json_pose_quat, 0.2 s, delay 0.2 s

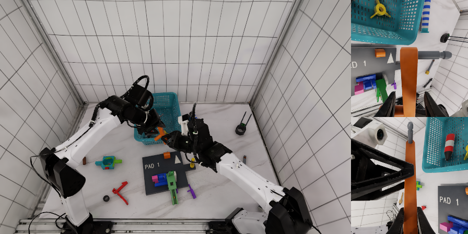R 292 -20 257, 46 78 -42, 19 -54 -82, 16. L 343 6 262, 21 -54 -82, 29 -76 58, 37. Camera -123 -60 886, 65 0 -76, 0 -100 0
{"right": {"position": [0.292, -0.020, 0.257], "rotation": [0.476, -0.841, 0.031, -0.255], "gripper": 0.016}, "left": {"position": [0.343, 0.006, 0.262], "rotation": [0.297, 0.937, 0.173, 0.056], "gripper": 0.037}}

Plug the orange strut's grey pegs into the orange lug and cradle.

{"right": {"position": [0.293, -0.023, 0.256], "rotation": [0.474, -0.843, 0.037, -0.251], "gripper": 0.004}, "left": {"position": [0.344, 0.018, 0.284], "rotation": [0.309, 0.940, 0.105, 0.097], "gripper": 0.039}}
